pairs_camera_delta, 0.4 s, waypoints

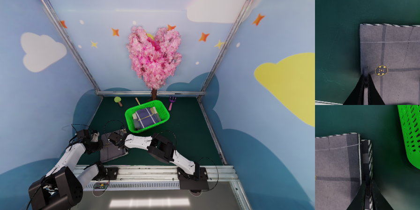R -265 291 776, -25 23 94, 94 -17 29, 10. L -445 326 730, -3 42 91, 95 -28 16, 9. Camera 805, 1 -65 -76

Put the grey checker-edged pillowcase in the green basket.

R: position x=+1 y=-16 z=-18 rotation rx=-0.2 ry=+1.1 rz=-1.0 grip=-10 | L: position x=+2 y=-14 z=-18 rotation rx=-0.2 ry=-0.2 rz=-0.1 grip=-9
